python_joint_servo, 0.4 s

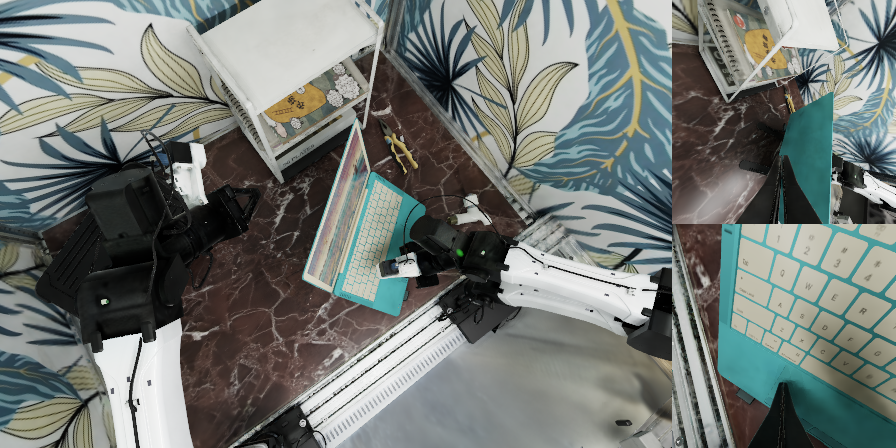R joints 28 53 23 -34 -22 -34, 151 -150 64, 17 53 -83, 92 -38 -5, 0. L joints -24 105 117 -57 36 -24, 389 32 338, 28 -77 -58, -37 -64 67, 0. Camera 177 24 814, 20 -16 -97, -56 -83 2
right.servo_j([0.482, 0.926, 0.404, -0.585, -0.383, -0.591])
right.gripper.move(0.000)
left.servo_j([-0.411, 1.831, 2.042, -0.994, 0.622, -0.416])
left.gripper.move(0.000)

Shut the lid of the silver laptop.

left.servo_j([-0.583, 1.686, 1.735, -0.731, 0.430, -0.611])
